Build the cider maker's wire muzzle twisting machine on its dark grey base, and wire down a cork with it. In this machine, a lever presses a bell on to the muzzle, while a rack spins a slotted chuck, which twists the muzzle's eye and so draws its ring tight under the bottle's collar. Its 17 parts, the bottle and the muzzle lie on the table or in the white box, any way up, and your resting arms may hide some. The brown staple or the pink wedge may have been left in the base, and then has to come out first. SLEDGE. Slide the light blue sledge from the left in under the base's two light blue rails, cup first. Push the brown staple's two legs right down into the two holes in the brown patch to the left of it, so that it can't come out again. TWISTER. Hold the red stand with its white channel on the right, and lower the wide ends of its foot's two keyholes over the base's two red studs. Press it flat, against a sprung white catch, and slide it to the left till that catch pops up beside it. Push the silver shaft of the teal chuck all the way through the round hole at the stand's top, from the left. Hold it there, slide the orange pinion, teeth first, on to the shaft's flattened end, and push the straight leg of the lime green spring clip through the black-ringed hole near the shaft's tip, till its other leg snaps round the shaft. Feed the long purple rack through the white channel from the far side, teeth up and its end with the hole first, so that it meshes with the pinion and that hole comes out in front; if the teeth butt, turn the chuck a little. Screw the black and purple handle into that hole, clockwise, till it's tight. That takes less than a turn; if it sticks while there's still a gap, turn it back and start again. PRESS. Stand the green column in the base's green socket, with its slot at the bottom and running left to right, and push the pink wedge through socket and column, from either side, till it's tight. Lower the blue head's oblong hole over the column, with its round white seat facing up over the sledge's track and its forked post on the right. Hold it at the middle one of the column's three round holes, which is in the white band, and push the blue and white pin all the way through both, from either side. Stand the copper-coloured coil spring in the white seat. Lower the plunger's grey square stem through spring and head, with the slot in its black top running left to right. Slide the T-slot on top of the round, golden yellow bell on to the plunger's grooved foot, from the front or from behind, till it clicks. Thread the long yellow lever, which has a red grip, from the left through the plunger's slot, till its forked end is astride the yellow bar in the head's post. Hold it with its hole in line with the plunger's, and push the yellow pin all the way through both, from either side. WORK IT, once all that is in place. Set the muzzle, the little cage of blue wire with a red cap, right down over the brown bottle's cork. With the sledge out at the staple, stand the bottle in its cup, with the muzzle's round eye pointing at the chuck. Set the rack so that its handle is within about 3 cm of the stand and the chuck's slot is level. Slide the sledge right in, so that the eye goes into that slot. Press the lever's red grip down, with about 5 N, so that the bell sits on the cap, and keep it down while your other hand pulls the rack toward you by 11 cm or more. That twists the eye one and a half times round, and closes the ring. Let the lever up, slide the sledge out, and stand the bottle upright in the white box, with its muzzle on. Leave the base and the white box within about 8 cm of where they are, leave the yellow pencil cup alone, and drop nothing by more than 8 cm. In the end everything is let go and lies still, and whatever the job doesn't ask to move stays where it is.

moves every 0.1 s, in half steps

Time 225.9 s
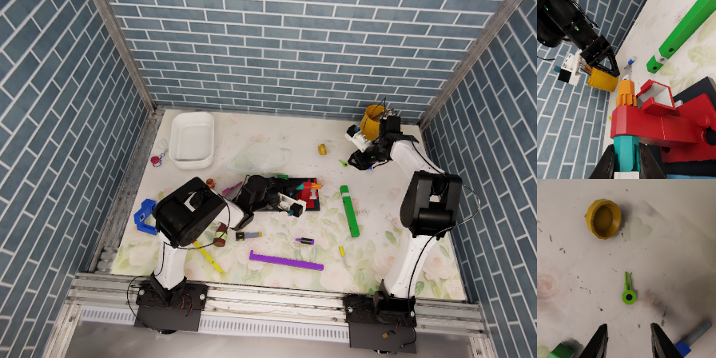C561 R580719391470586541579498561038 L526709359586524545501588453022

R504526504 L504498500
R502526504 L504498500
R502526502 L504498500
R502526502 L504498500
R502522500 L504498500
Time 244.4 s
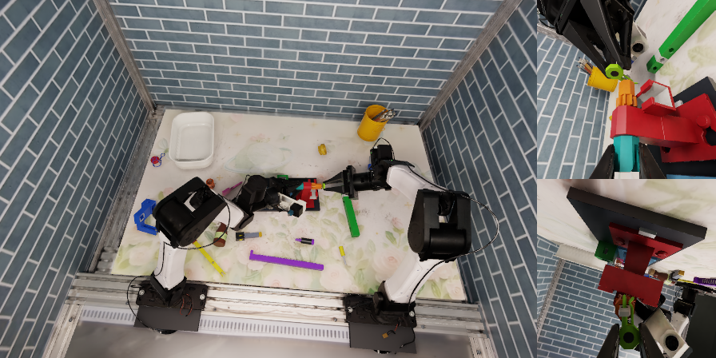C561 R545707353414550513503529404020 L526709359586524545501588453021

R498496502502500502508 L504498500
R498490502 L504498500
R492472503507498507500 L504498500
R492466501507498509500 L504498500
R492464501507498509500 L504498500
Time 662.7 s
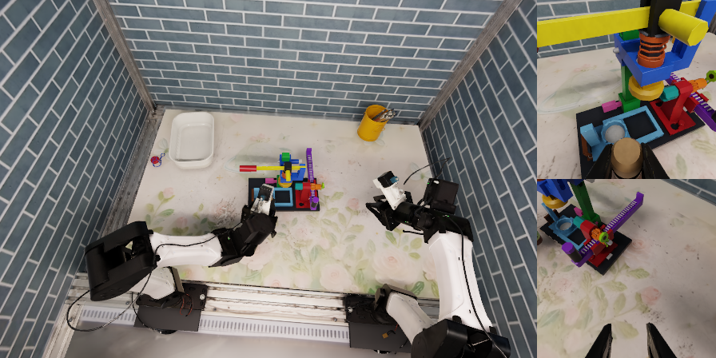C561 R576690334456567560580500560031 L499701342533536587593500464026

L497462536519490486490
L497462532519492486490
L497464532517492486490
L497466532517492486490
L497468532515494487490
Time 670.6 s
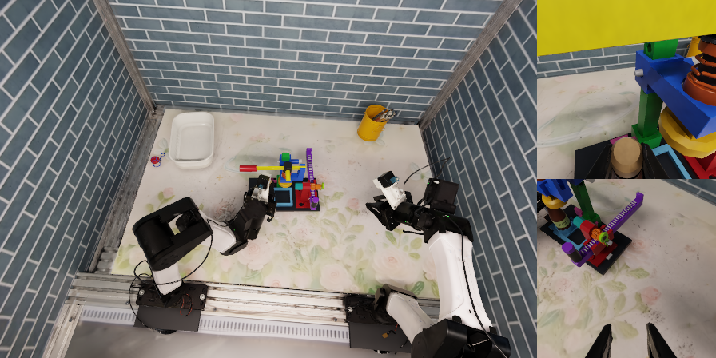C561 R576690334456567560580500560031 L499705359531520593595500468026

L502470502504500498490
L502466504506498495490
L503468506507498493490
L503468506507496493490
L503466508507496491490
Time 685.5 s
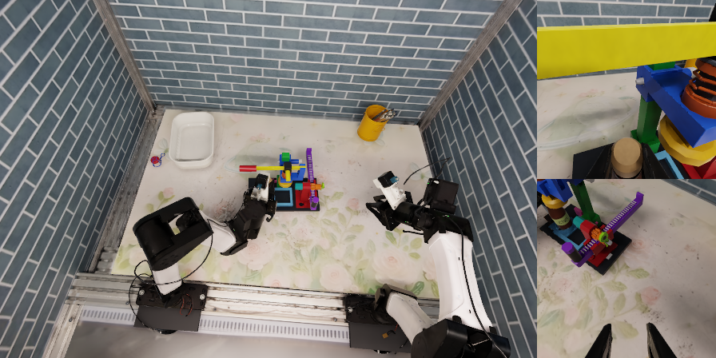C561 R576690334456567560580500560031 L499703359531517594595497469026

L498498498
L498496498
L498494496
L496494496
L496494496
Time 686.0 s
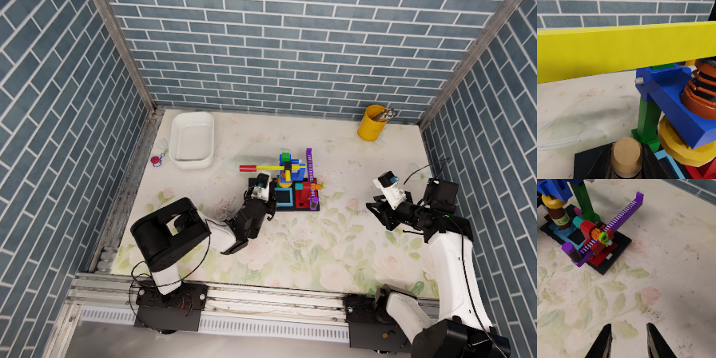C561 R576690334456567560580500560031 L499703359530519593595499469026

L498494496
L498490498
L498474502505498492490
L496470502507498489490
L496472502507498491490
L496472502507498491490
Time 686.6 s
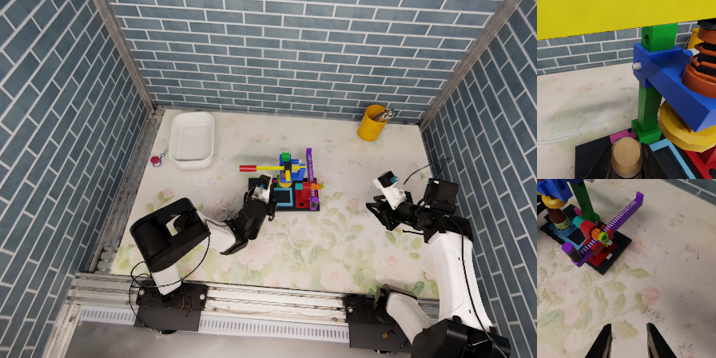C561 R576690334456567560580500560031 L499706358531523592595502467026

L498472504507498491490
L498472504507496491490
L499474506507496491490
L499474506507496491490
L499476506507496491490
L501478506505496492490
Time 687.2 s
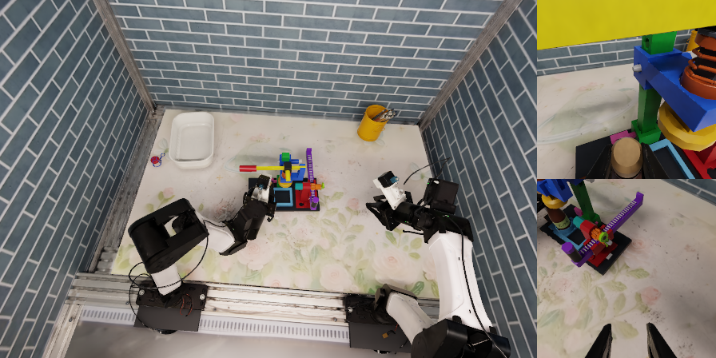C561 R576690334456567560580500560031 L499705358532522592594501467026

L501480506505496494490
L501480506505496494490
L501482506505498494490
L503484506504498496490
L503486506504498496490
L503486506504498496490
L503486506504498496490
L503488506
L503488506
L502488504
L502488504
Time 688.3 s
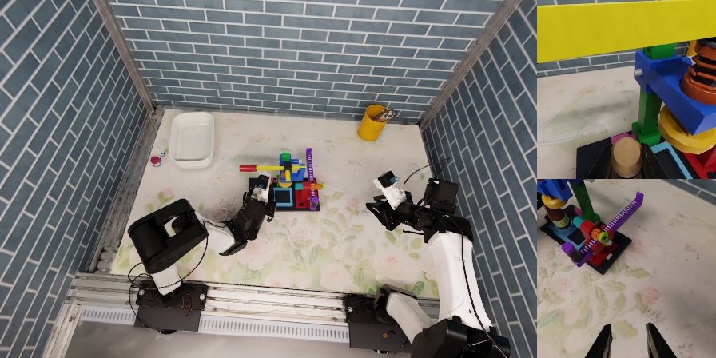C561 R576690334456567560580500560031 L499704358531521593595500468025

L502490504
L502492504
L502494504
L502494504
L502494502
L502496502
L502496502
L502496502
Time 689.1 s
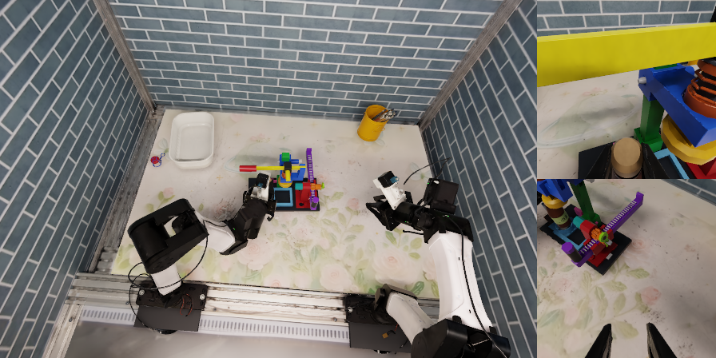C561 R576690334456567560580500560031 L498701360528517595596499472026

L504504498
L511528485493512507490
L512536481489514509490
L500500500500500500490
L500500500500500500490
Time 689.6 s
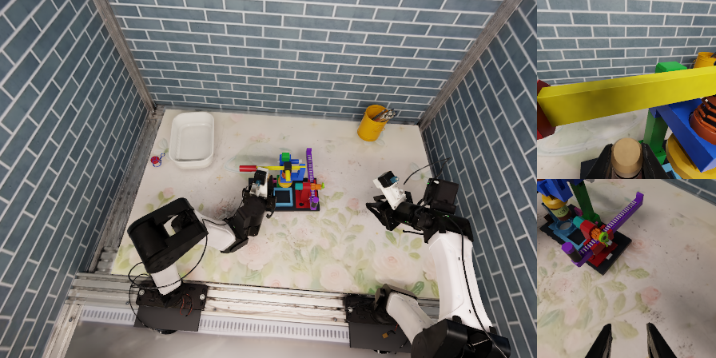C561 R576690334456567560580500560031 L497698361526514595596497474026

hold
hold
hold
L500500500
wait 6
L502506496496500504490
L503512494493500507490
L505512492491500507490
L503512494489500507490
L505510494489498507490
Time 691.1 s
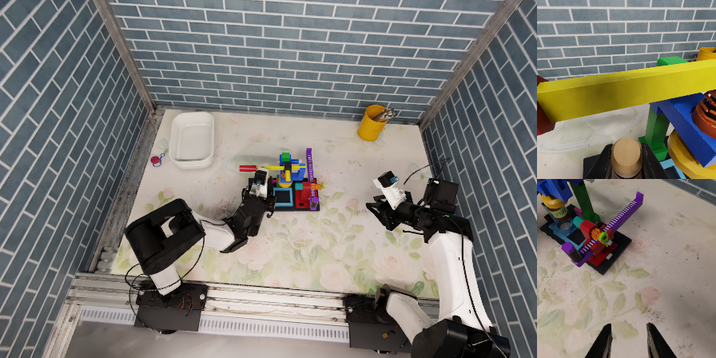C561 R576690334456567560580500560031 L497699361526517595597499474026

L507510493489498507490
L509508493488498505490
L508508495488498505490
L506504495490498503490
L508502495492498503490
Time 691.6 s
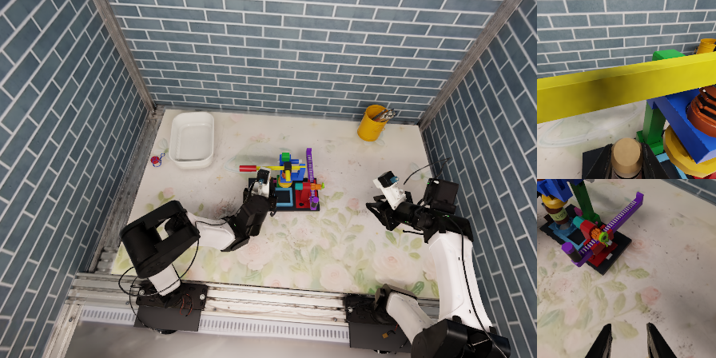C561 R576690334456567560580500560031 L498700360526522594596500473026

L508506495494498503490
L506508497
L504512498
L502514500
L502514500
L502514500
L502514500
L502514500
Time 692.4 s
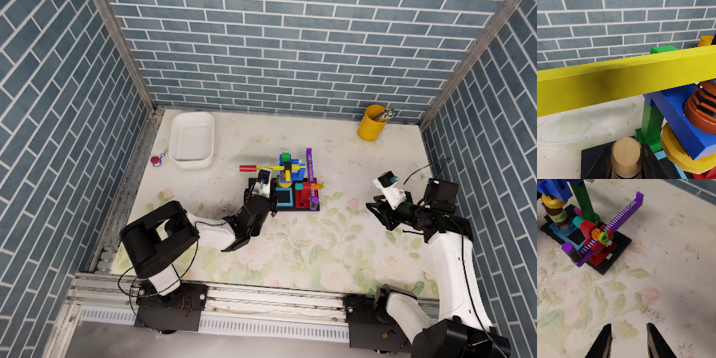C561 R576690334456567560580500560031 L498701359526524594596500473026

L502512500
L502506500
hold
hold
hold
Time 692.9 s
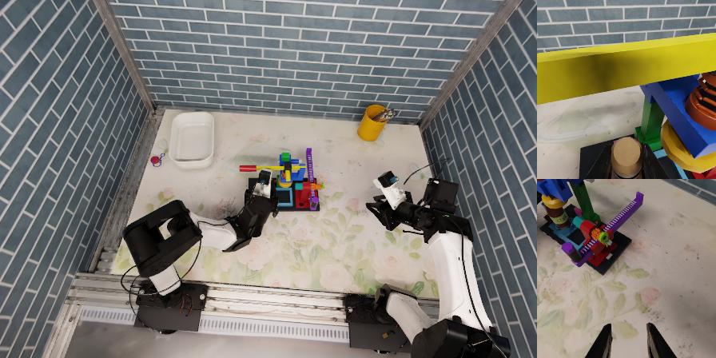C561 R576690334456567560580500560031 L499702359525524594597500474026

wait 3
L500504498
L500504496
L502504496
L500506496
L498506498
L498506498
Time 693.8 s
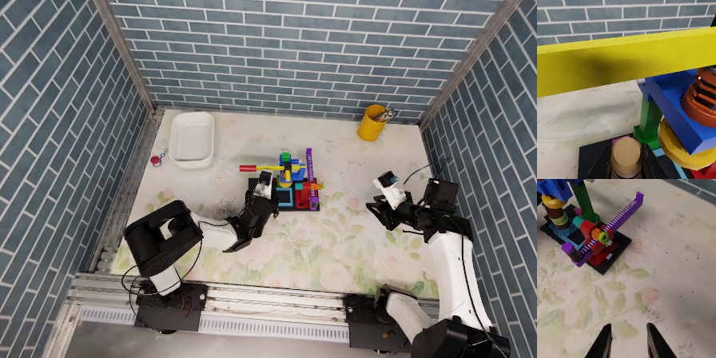C561 R576690334456567560580500560031 L499702359525524594597500474026

L496506498
L498508498
L496508498
L496508498
L496506498
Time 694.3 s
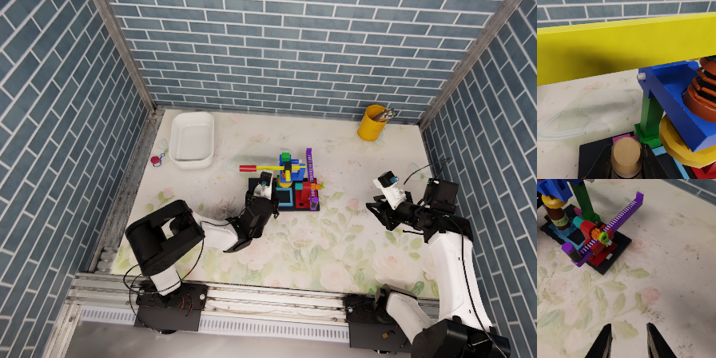C561 R576690334456567560580500560031 L499703359525525594597501474026

L498506498
L498506498
L498504498
hold
hold
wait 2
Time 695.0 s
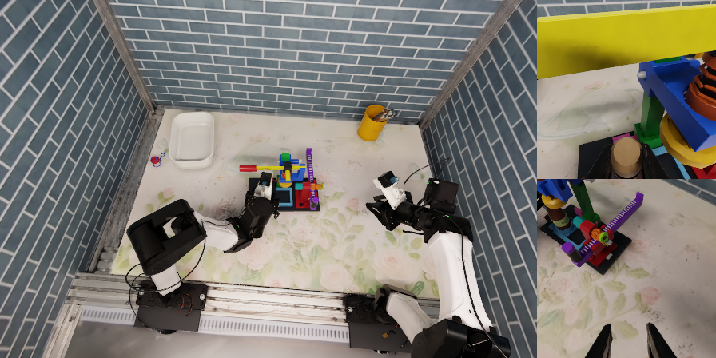C561 R576690334456567560580500560031 L499704359524525594597501475026

L498502498
L498504496
L498504498
hold
hold
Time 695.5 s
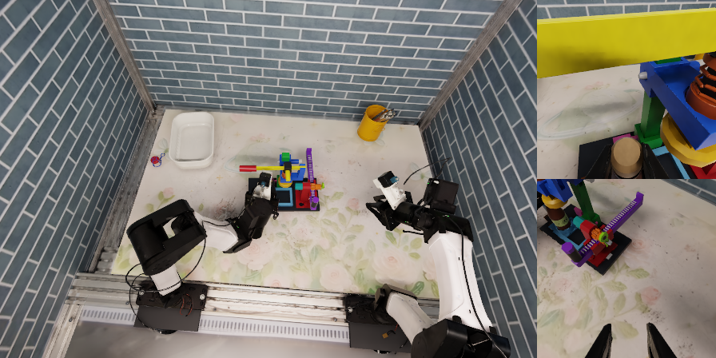C561 R576690334456567560580500560031 L499704359525524594597500475026

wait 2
L500506500
L500508500
L500510500
L500510500
L500510500
L500512500
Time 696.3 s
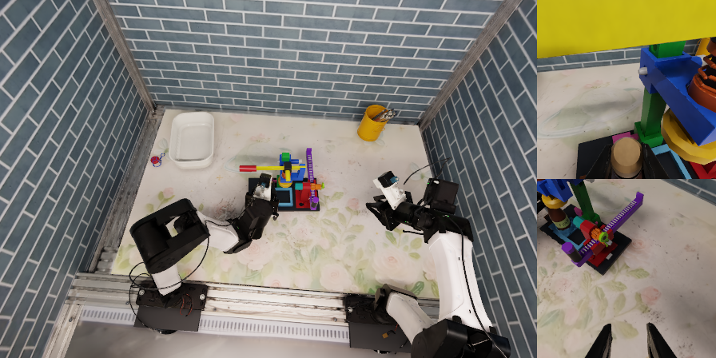C561 R576690334456567560580500560031 L499705359525524594597500475026

L498510500
L498510500
L498506500
L500506500
L500504500
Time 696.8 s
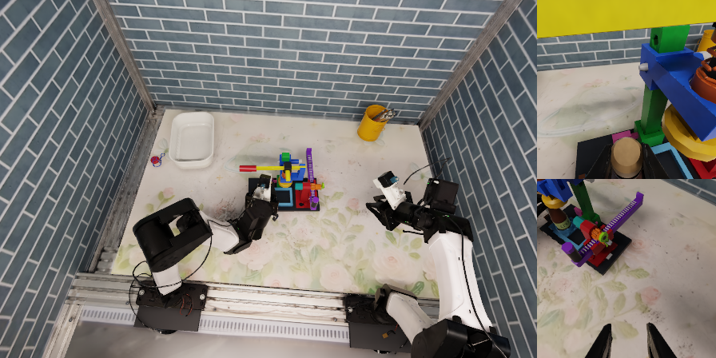C561 R576690334456567560580500560031 L499706359525524594597500475026

L500504500
hold
L500504500
hold
L500504500
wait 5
L500502500
L500500500
L500500500500500500514
L500500500500500500506
hold
hold
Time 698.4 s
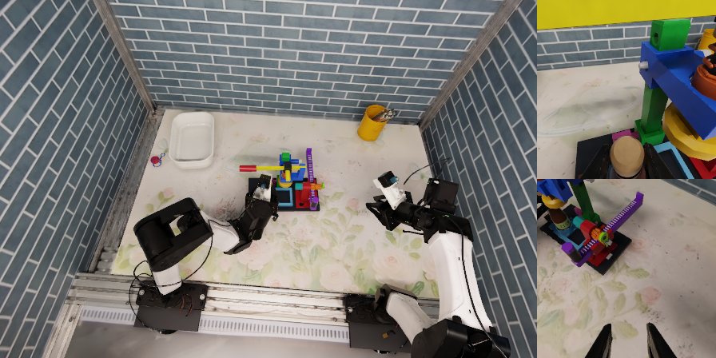C561 R576690334456567560580500560031 L499706359525524594597500475032

hold
hold
hold
L500498500500500500514
L500498500500500500514
L500498500500500500508
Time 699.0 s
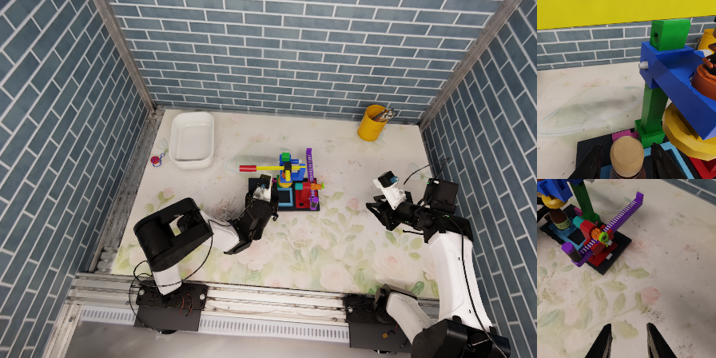C561 R576690334456567560580500560031 L499706359525524594597500475045

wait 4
L498498500
L493496489500498500500
L486494475500496500500
L472492450498494502500
L462490433498490504500
L437490441497482508500
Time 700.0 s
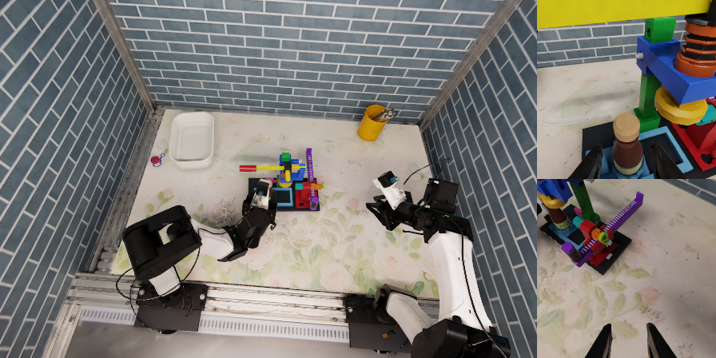C561 R576690334456567560580500560031 L497705351525525593596501474045

L414494459495474512500
L408500478495472514500
L400504483495470516500
L396506485494470519500
L402508486494472519500
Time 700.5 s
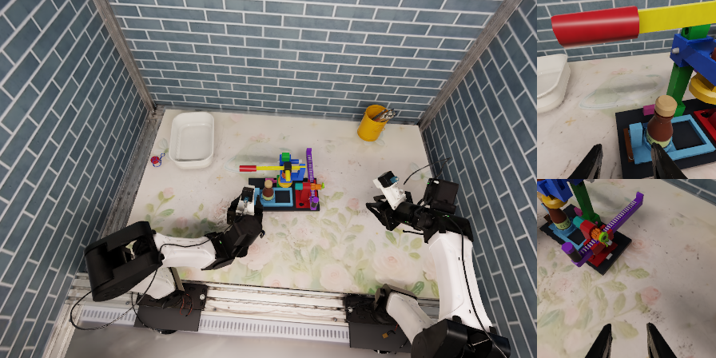C561 R576690334456567560580500560031 L482702345513528595599505485045

L397504491495470516500
L393506489493468517500
L405510490495472516500
L403508492495470512500
L397512497493470513500
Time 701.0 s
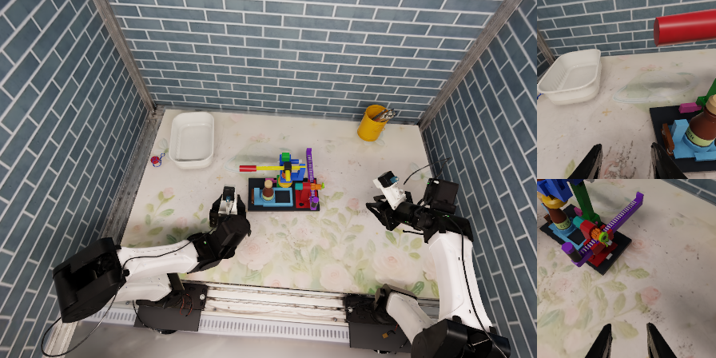C561 R576690334456567560580500560031 L467700344498531595600509499045

L398512499493470511500
L398510503495470506500
L400516507494470505500
L409518510494472503500
L415520515494474501500
